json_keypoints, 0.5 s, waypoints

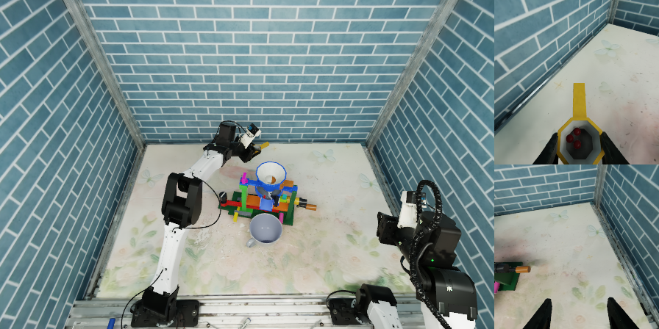R 187 -343 291, 83 -17 -52, -20 -98 0, 52. L 585 12 145, 48 -73 -49, -83 -55 1, 40. Camera -126 62 903, 64 -1 -77, -1 -100 1
{"right": {"points": [86.7, -322.3, 353.6, 194.0, -307.3, 290.7, 179.7, -377.9, 290.8]}, "left": {"points": [527.5, 99.7, 203.5, 560.3, -4.2, 145.1, 609.9, 28.8, 144.6]}}

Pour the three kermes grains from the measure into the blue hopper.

{"right": {"points": [86.6, -321.5, 354.4, 193.9, -307.1, 291.4, 179.3, -377.9, 291.8]}, "left": {"points": [488.9, 90.3, 324.4, 503.6, -15.2, 264.7, 545.8, 0.2, 264.7]}}
